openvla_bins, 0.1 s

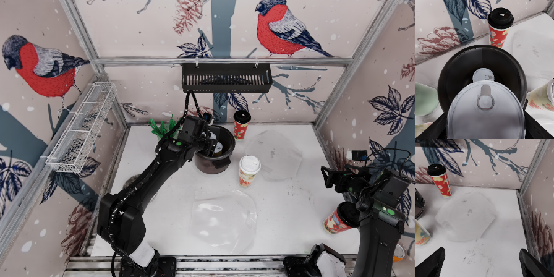R 457 108 727, -10 -42 90, 99 -7 8, 84. L -5 9 829, 35 -10 93, 88 36 -30, 74. Camera 908, 0 -63 -77

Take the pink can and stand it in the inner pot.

144 138 120 126 144 148 237 128 128 128 127 128 128 91
